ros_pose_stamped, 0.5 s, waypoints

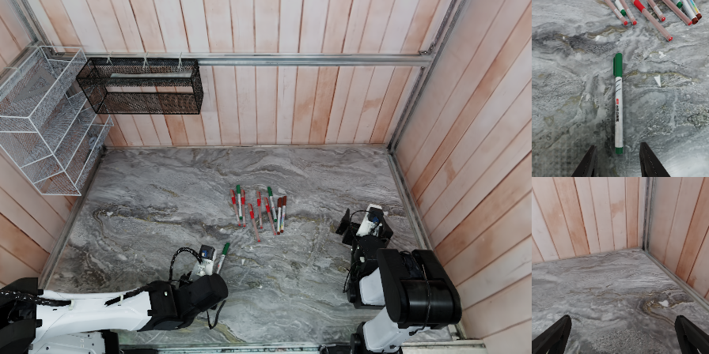R 347 -357 115, 95 -27 -13, -28 -96 -6, 95. L 193 82 60, 68 -16 -72, -25 -97 -2, 38. Camera -129 -61 878, 64 -1 -77, -2 -100 0
right_pose: {position: {x: 0.3471, y: -0.3572, z: 0.1154}, orientation: {x: 0.740, y: -0.128, z: 0.657, w: 0.070}}
right_gripper: {position: 0.0948}
left_pose: {position: {x: 0.1934, y: 0.0821, z: 0.0596}, orientation: {x: 0.918, y: -0.124, z: 0.374, w: 0.037}}
left_gripper: {position: 0.0377}

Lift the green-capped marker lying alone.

right_pose: {position: {x: 0.3471, y: -0.3572, z: 0.1155}, orientation: {x: 0.740, y: -0.128, z: 0.657, w: 0.070}}
left_pose: {position: {x: 0.2392, y: 0.0696, z: 0.0323}, orientation: {x: 0.919, y: -0.127, z: 0.372, w: 0.043}}
left_gripper: {position: 0.0277}
